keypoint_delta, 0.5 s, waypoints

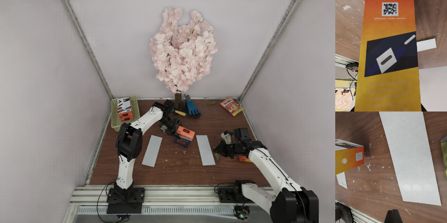R 266 773 334, -55 79 28, 77 61 -20, 2. L 64 739 430, 63 73 -27, 43 -4 90, 50. Camera 887, -2 77 64, 100 2 0

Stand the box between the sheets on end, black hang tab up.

R500500500497496502503502500 L502537506512484484518477490
